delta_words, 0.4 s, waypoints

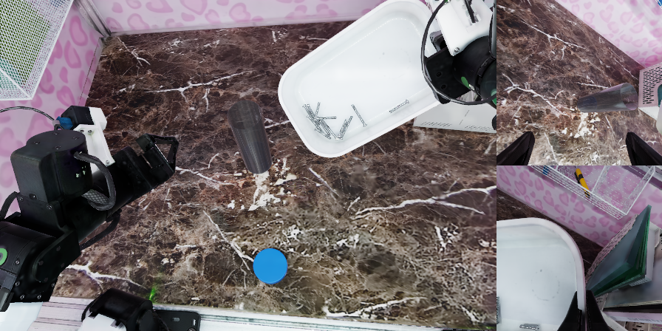R 189 397 359, -13 49 86, 89 -32 32, 5. L -229 482 263, 24 61 75, 85 -51 14, 92. Camera 710, -14 89 44, 99 16 0

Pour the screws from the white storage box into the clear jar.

R left 48 up 85 away 40 tipaway 16 ccw 6 tipright 6 close 5 L up 1 tipaway 0
